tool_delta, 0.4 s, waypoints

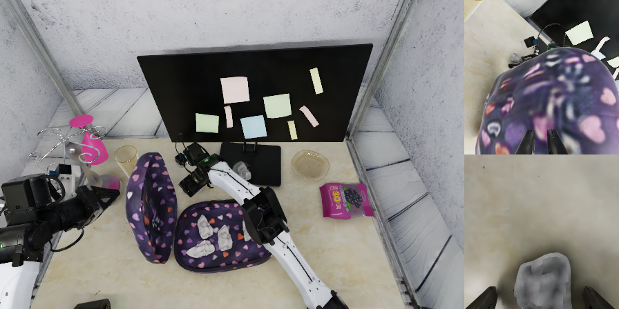R -173 870 599, -39 87 30, 64 3 76, 76. L -316 576 364, 47 51 72, 65 -75 10, 10. Camera 888, -2 76 65, 100 3 0

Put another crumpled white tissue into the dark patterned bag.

R502498501501502498489 L500500500
